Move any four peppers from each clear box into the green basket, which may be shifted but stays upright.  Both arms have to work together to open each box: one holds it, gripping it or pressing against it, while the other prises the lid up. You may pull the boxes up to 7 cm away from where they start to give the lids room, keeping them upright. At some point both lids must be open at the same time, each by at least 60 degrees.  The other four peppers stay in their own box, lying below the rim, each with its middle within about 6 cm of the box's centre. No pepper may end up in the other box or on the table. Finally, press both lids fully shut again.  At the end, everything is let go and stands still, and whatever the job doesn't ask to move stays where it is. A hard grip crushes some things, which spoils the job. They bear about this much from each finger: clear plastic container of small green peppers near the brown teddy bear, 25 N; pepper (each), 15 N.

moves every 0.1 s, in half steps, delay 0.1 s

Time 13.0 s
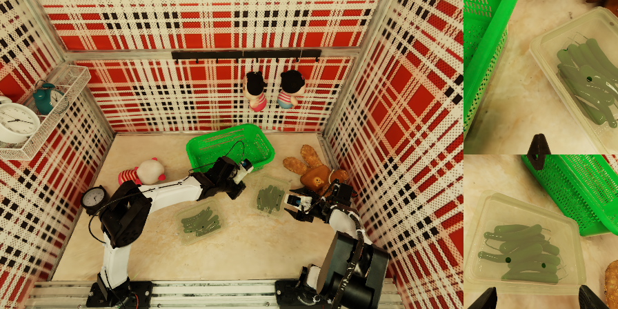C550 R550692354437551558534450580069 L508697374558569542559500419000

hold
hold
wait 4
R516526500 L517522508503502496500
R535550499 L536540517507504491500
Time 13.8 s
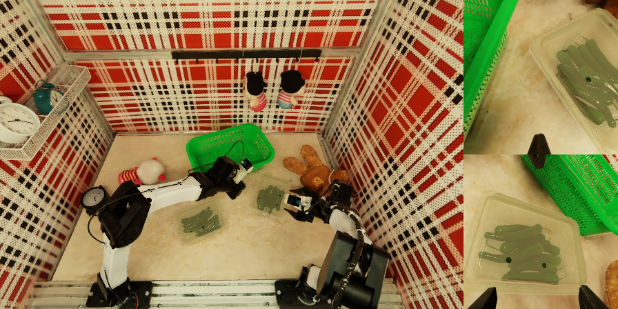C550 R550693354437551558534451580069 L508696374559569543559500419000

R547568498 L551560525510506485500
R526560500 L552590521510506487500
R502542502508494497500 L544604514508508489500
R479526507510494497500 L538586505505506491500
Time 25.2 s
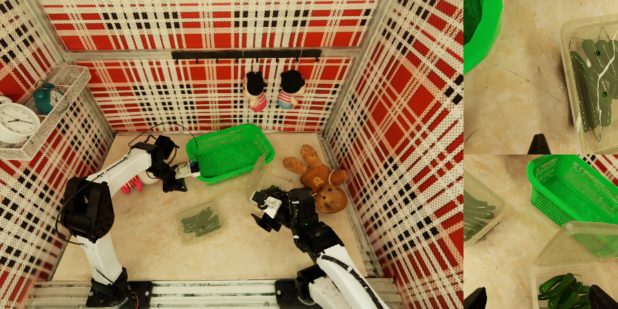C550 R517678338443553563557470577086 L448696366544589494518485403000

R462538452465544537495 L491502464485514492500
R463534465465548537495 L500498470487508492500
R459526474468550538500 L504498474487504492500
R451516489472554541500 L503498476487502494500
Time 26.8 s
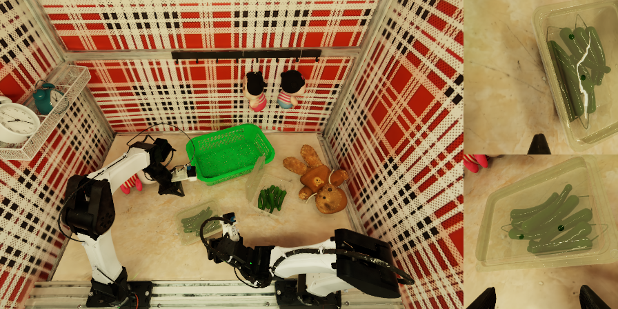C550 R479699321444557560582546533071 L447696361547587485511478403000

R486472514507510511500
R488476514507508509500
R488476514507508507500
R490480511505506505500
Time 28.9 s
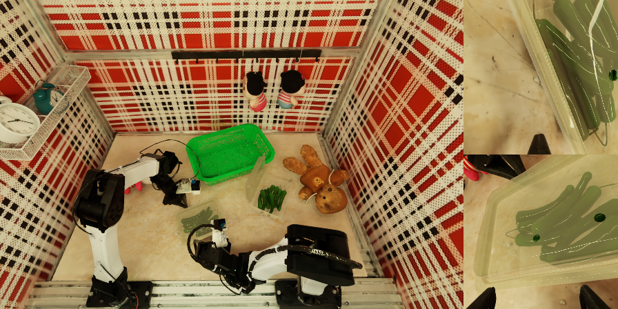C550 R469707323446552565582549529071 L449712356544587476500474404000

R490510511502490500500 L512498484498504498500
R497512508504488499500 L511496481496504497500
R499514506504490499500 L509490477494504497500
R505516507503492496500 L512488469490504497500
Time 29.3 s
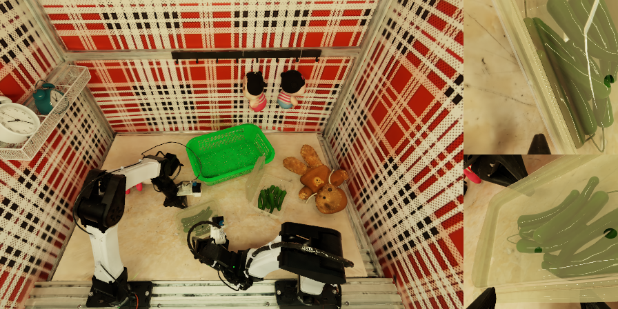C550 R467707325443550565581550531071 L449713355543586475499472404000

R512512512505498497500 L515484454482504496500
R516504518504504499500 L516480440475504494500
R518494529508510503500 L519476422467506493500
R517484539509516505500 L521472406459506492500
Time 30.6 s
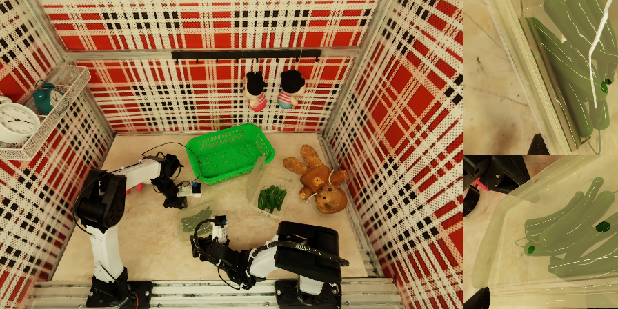C550 R466706325438545564573562528084 L449713354543586474500471404000

R515450549494522540508 L521472408461508493500
R516454547498522530500 L521472408461508493500
R514462542499518524500 L520474414465508493500
R517466539499518520500 L519474420467508493500
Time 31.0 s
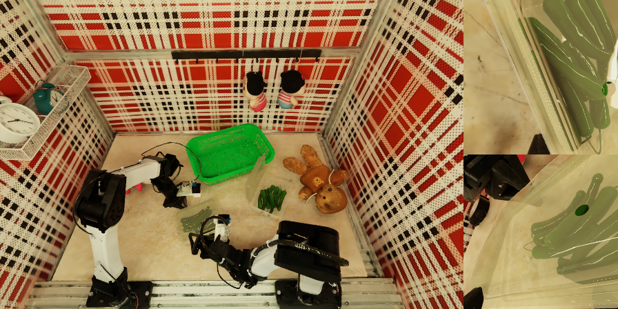C550 R466704325435543563568570523091 L449713354544586474500471404000

R517470537500516516500 L520476426471508494500
R517474535500514514500 L520478432473508494500
R518478531500512512500 L519478438475506494500
R518478531500512512500 L519480438477506495500
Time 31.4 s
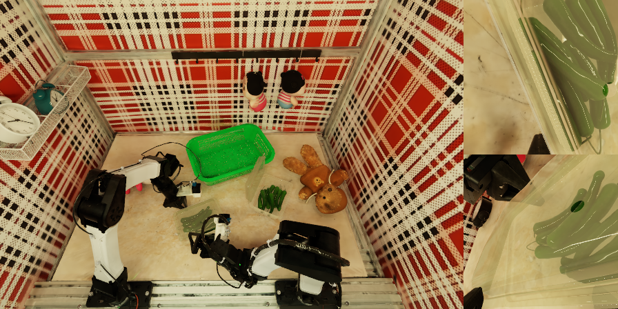C550 R465704325434542562566572521091 L449713354544586474500471404000

R518478531501514510500 L519480438475506494500
R518478531503514510500 L519480438475508494500
R518480531503514508500 L519478438475508494500
R518480531503514508500 L519478438475508494500
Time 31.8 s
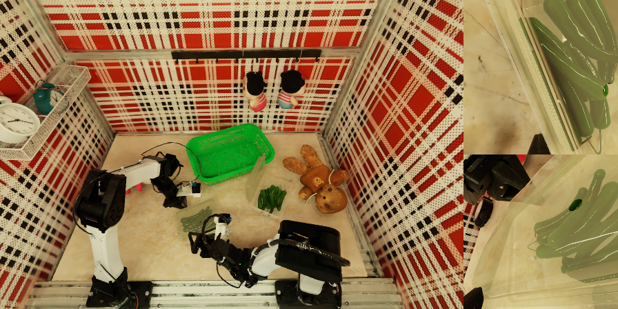C550 R465704325433542561565573521091 L449713354544586474500471404000

R518480531503514508500 L519480438475508494500
R518480531503514508500 L519478438477508495500
R518480531503512508500 L519480438475508494500
R518480531503512506500 L519480438475508494500
R515488520501508504500 L511482479493506495500
R513496510500502502500 L505486521508504497500
R515502496498498500500 L502486527508504497500
R517510482496494497500 L500488532506504497500
R513508465490494501500 L499492520504504499500
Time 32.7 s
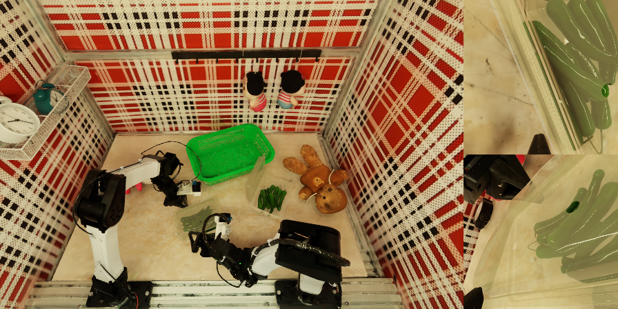C550 R466704326434542562565573520091 L450712357544587477499474403000

R512502455483494504500 L499498510
R498480453480496501500 L501498496
R493464463476498497500 L503498492
R489462480475500492500 L503498492
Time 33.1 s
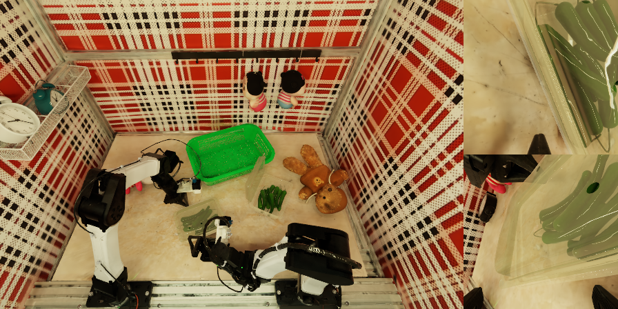C550 R465700320431544557562577516091 L450712358545587477499475403000

R491466493475500488500 L503498490
R498500502478498485500 L504498488
R503522508482496481500 L504498488
R501530520486498484500 L503496492
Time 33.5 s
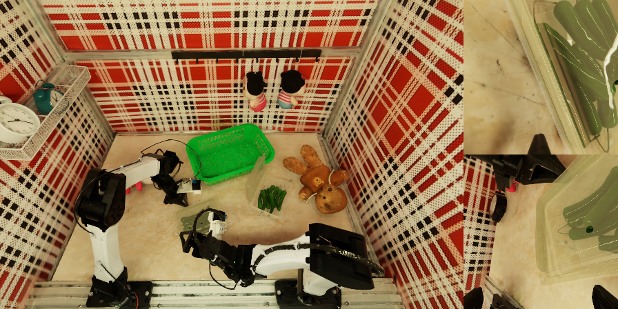C550 R461692320432549554562578509091 L449712357544586476499474403000

R494526529489496488500 L503494494
R489516533493496491500 L505494495
R489506533495494493500 L505494495
R493500519497492495500 L505492495
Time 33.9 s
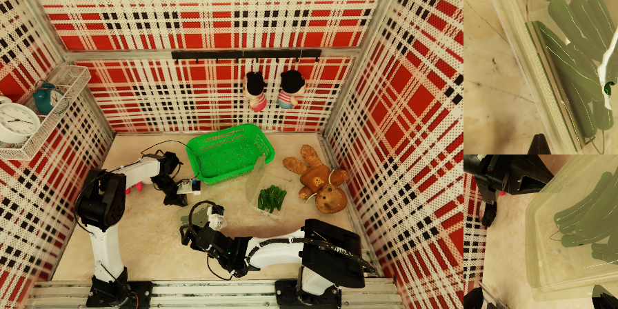C550 R459694326434553554565576504091 L449713357544586476499474404000

R497502508499492496500 L505492497
R501510496499492494500 L505492497
R503512494499492494500 L502492500
R503510496499494494500 L500494500
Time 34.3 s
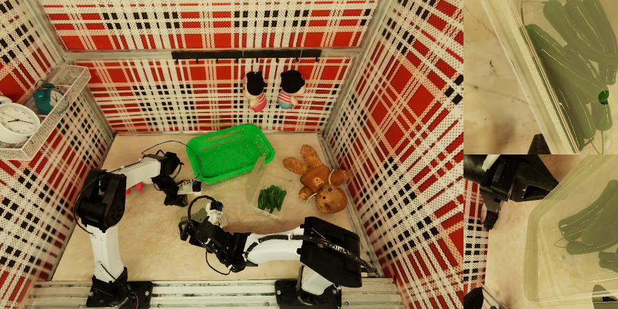C550 R458693328434553553564576505091 L450712356544587476498474403000

R503510496499494494500
R502510498501496496500
R502506500
R502504500
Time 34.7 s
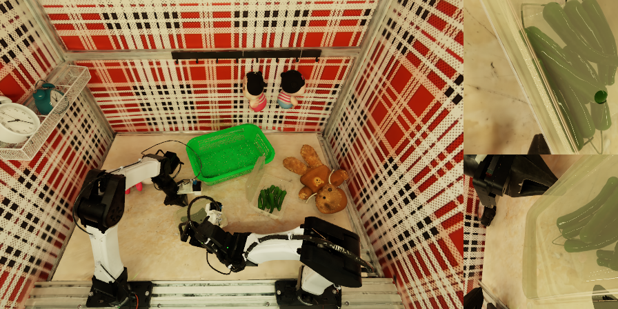C550 R458694327433554551566575506091 L450712356544587477498475403000

hold
hold
R499482510
R495462520
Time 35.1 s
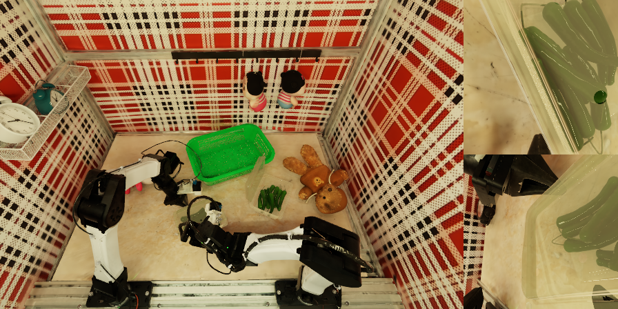C550 R459694327433555551566575506091 L450712356544587477498475403000

R487424535
R478388543
R477390547 L497496508
R482412546 L494492517500498500500
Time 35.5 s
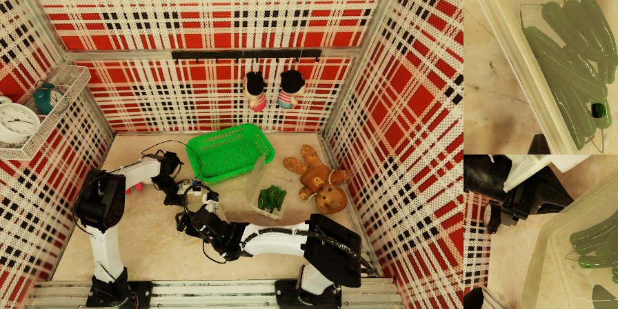C550 R454681335433553553565576506091 L450712356544587476498474403000

R486446542497496495500 L492488525502496498500
R486462540495496493500 L489488535502494498500
R471478565495496493500 L475474561504482501500
R460488587497494494500 L465458590506470501500
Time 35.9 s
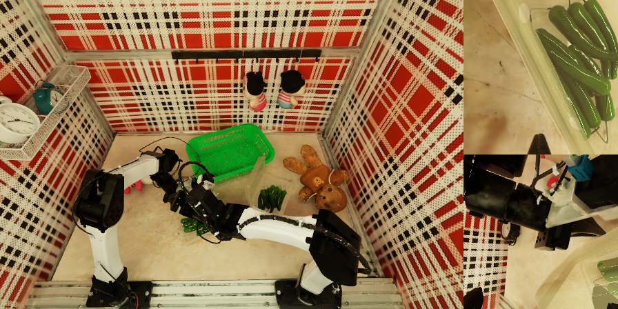C550 R451671345433552553564576505091 L449708360545587479500477403000

R460502585497494494500 L457450609508458501500
R466512570499494496500 L452454610504452503500
R477512533498494498500 L454464601499452504500
R482506516498494500500 L456468597497452504500
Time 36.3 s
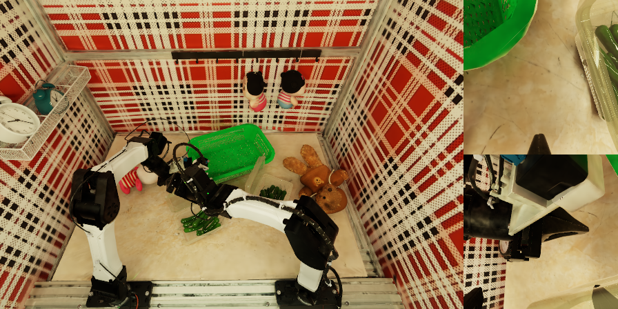C550 R446673359435555552566575505091 L442695378549587497519486403000

R496496483 L465484576495458503500
R507486461 L472496559495466503500
R518456440 L481512534492476503500
R529422425 L489520523494484503500
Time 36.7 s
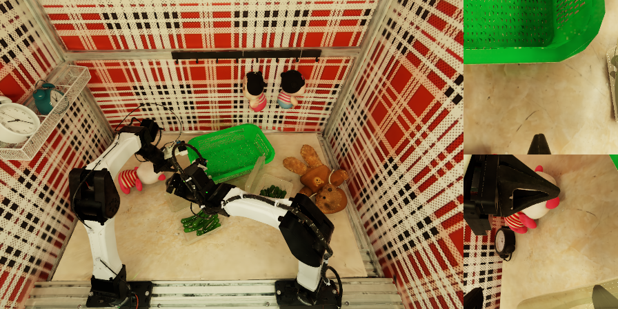C550 R447676357435558550568573504091 L438689387548587506534488407000

R561422422496504497500 L502484498494490503514
R599452425486510486500 L515444478495492503507
R633498432477516475492 L526406461497494504506
R643532429470518466492 L533376450
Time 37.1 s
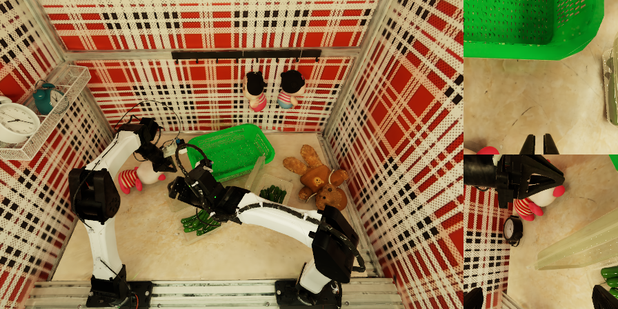C550 R457663346435559549569573504088 L439685384547588504537484409007

R650546436467518461488 L541366437504494501507
R655544443465518461492 L540378427502494500506
R664542466467520461489 L547428406496492512508
R667542479467518461493 L553468394493492521505
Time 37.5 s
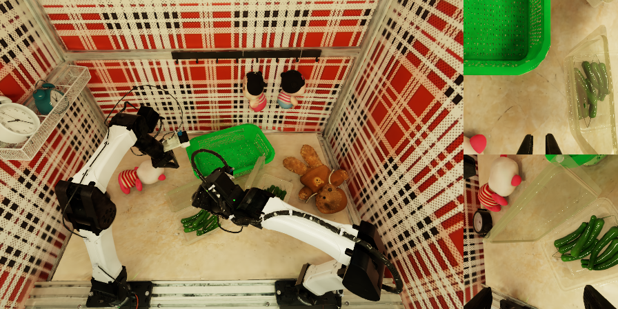C550 R478666339450575544579560489073 L447664373547588507536488407016

R663544488465514461490 L560508387494490527507
R659544490465510463493 L557528393496488530505
R650544497465506463489 L553540406500486530508
R641536503466502465493 L554542419506484529505
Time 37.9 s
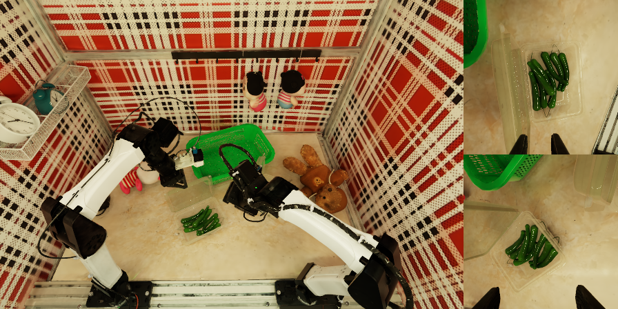C550 R504673343470588536586541470061 L458665348533594499534487407025

R624538521466500467490 L546570444508482531512
R608548539466500467493 L538596461510482532510
R594560551466498467489 L523608497510480528506
R587562557468498469493 L513606520511482524500
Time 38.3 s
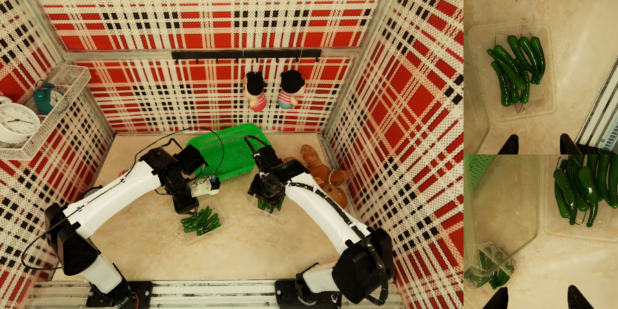C550 R523680352487597522589521459048 L463678333515599497535492407036

R577550555474498472489 L513586536514484516500
R572540550477500475492 L515580534512488514500
R560528537481500477500 L516558529509492507500
R551522527485500480500 L515536524508494503500
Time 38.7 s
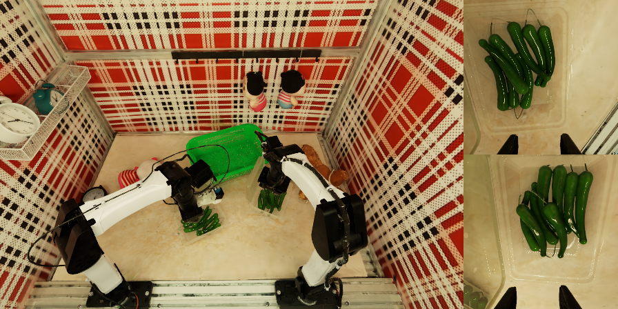C550 R534689363497599510589507456037 L463689335508600500539497408036

R535512509488500484500 L513522524508494501500
R521504495491498489500 L511518522506494503500
R512498486493498491500 L507518519506494503500
R510494485495500493500 L508518517504494503500
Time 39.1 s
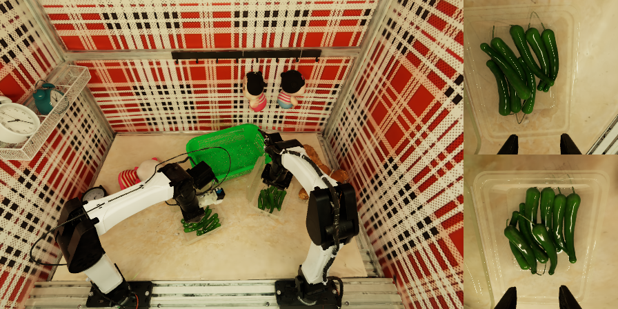C550 R537691366501600508590502456037 L463689336508600502540499408036

R508494487495500493500 L508516513504496503500
R508494487495500493500 L505512509
R506496489497500495500 L503506505
R505498491
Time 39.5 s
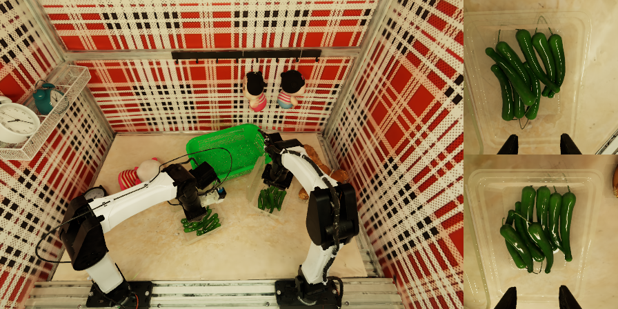C550 R538691365503600506590500456037 L464691338507600504542501409036

R503498494
hold
hold
hold
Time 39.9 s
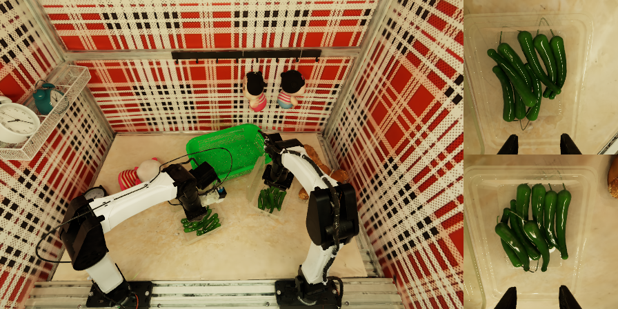C550 R538691364504600505590499456037 L464691338507600505542501409036

hold
R500510502504484499500 L495512503506488499500
R500520502508468499500 L493522509514474500500
R500530500512456498495 L492528513520462499495
R501530504516448498495 L499516524529458494495
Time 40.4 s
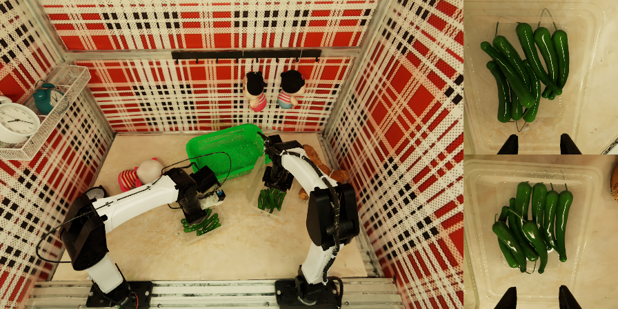C550 R539694363504600505594498466035 L462697337503600505549503413035

R498526512520444499495 L502508531534454491495
R498524518522442501495 L503504535538452489495
R495528520522444501495 L503514537534456491495
R495532520520446501495 L501526538530462490495
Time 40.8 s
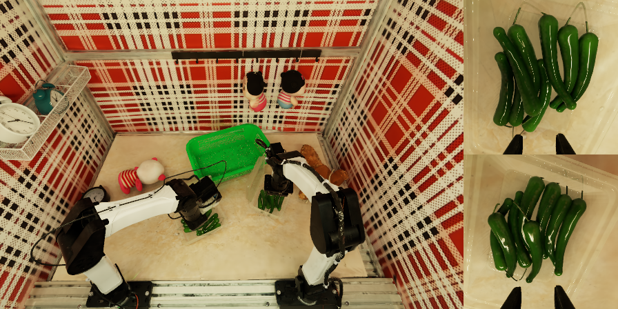C550 R539699362503599512600498492028 L461703337499598517565514425028

R493550519516460502495 L499536538524474489495
R493568519513476506500 L499544534517484490500
R492564517511486506500 L504536531513490492500
R491556519509494507500 L506530531511494493500
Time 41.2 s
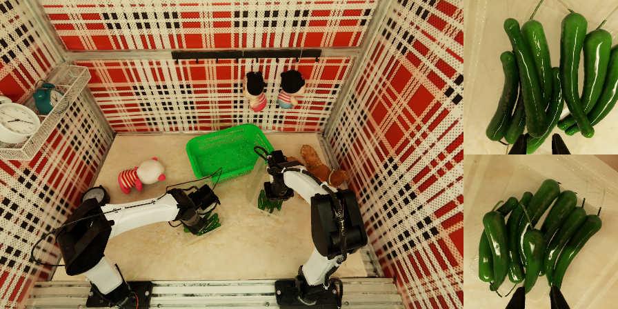C550 R540708362502599517600496507024 L459711339499597523571517432023

R491550519507496507500 L504526529511494493500
R490550515505498507500 L501526524509496495500
R493552509501498506500 L497528524506496497500
R493540507 L499518522506498497500
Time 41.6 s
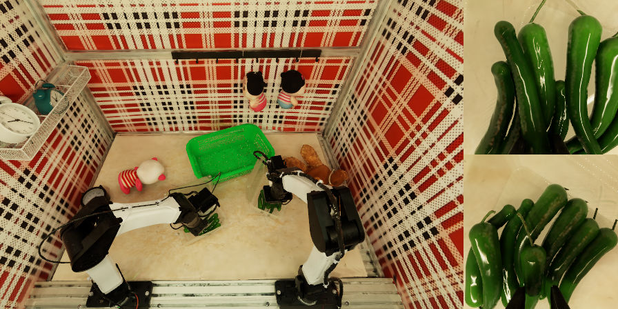C550 R540714364502598519600496508024 L459716340500597525572517433023

R493528505501498506500 L499510520506498497500
R494518503501498506500 L498510518
R494516499 L498510516
R494514499499500506495 L498510516504498499495
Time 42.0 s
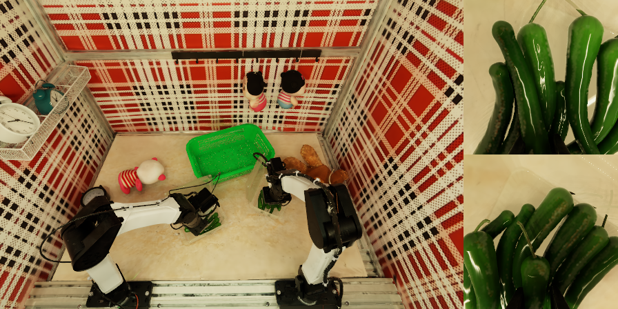C550 R540715365501598520600497509024 L460716341501597526573517434023

R496514497499500506495 L496510516504498501495
R496514497497500504495 L494510513504498501495
R498510498498500502495 L492510513502498502495
R498508498498500502495 L492510511502498502495
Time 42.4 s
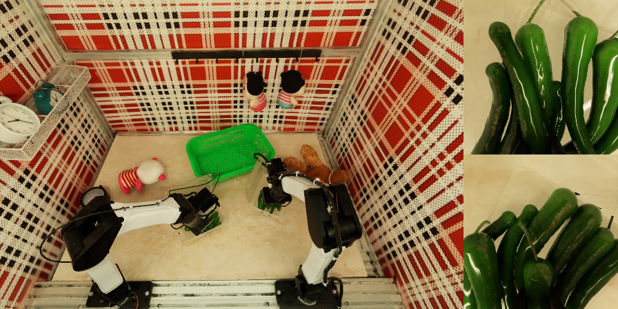C550 R539716365499598520600499509017 L461716342502596527573517434016

R500506498498500500495 L490508511502498502495
R500506498498500500495 L491508509
R500504498498500500495 L491508509
R500504498498500498508 L489508507
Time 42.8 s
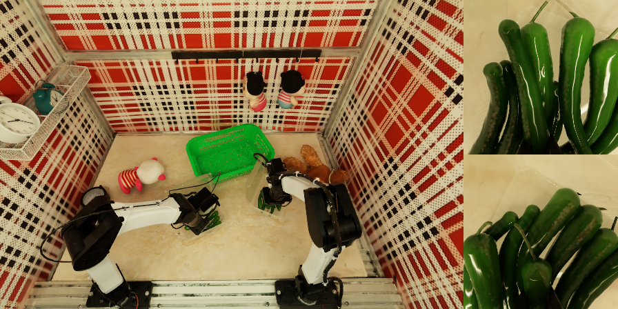C550 R539717365499598520600500509014 L461716342503596528573517434013

R502504498 L489508505
R502500498 L492504503
R500496498 L492502501
R500484498 L492490499
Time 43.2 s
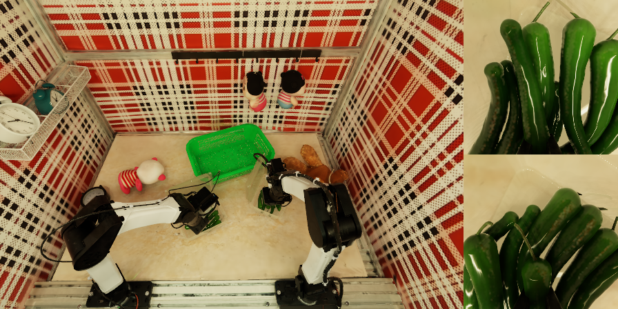C550 R539717365499598520600500509014 L461716343503596528574517434013

R500472498 L494476497
R500446498 L499450494
R500420498 L505422493
R500394502502504500500 L512396489500504500500
R500374502504508501500 L518378488498506498500
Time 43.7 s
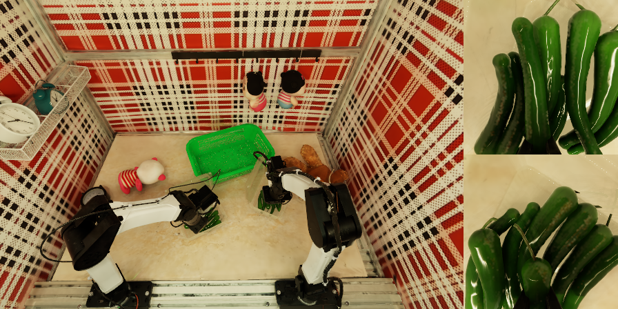C550 R539711364499599517600499509014 L460712342499597526573518434012

R503366496500520502500 L519366482493518495500
R504368488496532501500 L518368474486528496500
R506406483494528499500 L508404471486524496500
R507440477494520499500 L500438468488518498500
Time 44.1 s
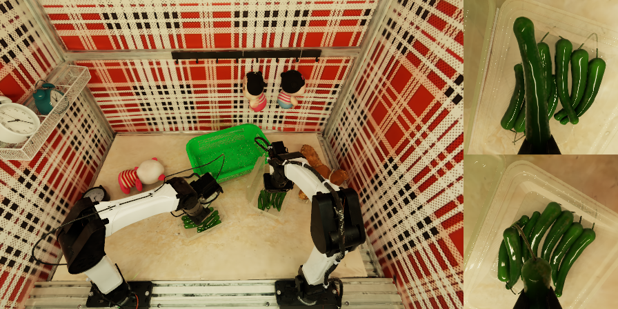C550 R538695367499598518600501500014 L464696344502597524568516429012

R510466475496512497500 L496462469492512499500
R506470483500508498500 L501466478497508495500
R503468492504506499500 L508464487499506492500
R503466496506506499500 L509462491501504490500
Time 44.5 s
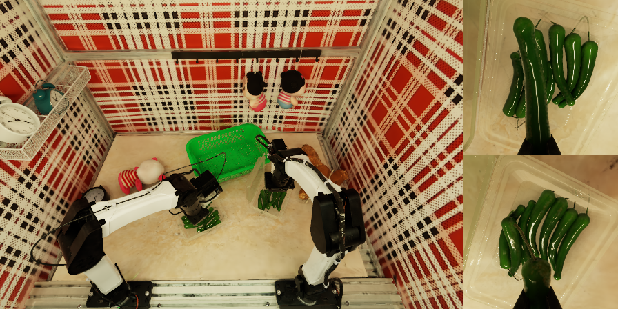C550 R539694364500599513600501496014 L462696341499598520565515426012

R502468500506504499500 L511464493501504490500
R501474504508502499500 L510472497503502492500
R501486504 L506488499
hold
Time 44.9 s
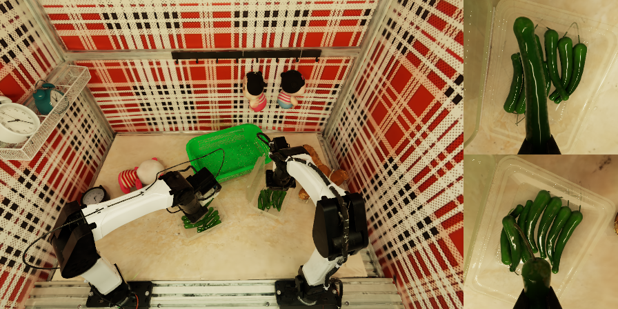C550 R539690364501599516600500494014 L463691340504598521565513425012

L500504498
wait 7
L498504498
hold
hold
hold
hold
hold
R500504498
R500504498
R500504498
R500504498
R524478530506494501500 L506462527505494493500
R550452563514486502500 L513422554508488485500
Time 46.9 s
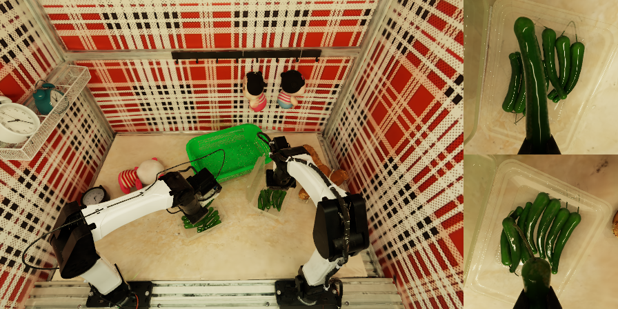C550 R540690365501599517600500495015 L463691340504598520565513425012

R570430594522480501500 L521384580513482478500
R576418607526476502500 L521372594516480474500
R569422602524470503500 L516386591513480478500
R563426600522466503500 L512400587511480479500
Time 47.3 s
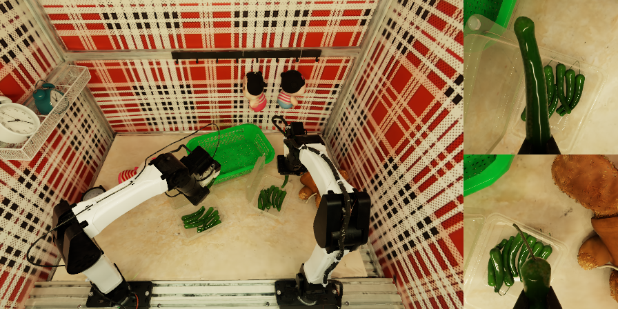C550 R553678381500595531600500501015 L467671354515594531573511432012

R526446605520466503500 L516426603509480479500
R489464608520466503500 L520446618509480479500
R432496598514470504500 L524476635509480479500
R393518584511476506500 L529496641509480479500
